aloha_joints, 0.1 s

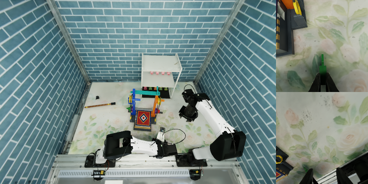R joints 8 82 74 -82 1 48, 233 -273 157, 0 -1 -100, -64 -77 1, 40. L joints -86 116 74 -31 -40 -64, 136 -100 32, 66 -16 -74, -27 -96 -3, 11. Camera -122 58 892, 63 -1 -78, -1 -100 0
[-1.500, 2.033, 1.283, -0.547, -0.701, -1.120, 0.12, 0.146, 1.428, 1.286, -1.425, 0.013, 0.846, 0.44]

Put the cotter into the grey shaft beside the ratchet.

[-1.501, 2.004, 1.304, -0.555, -0.730, -1.123, 0.00, 0.146, 1.428, 1.286, -1.425, 0.013, 0.846, 0.44]
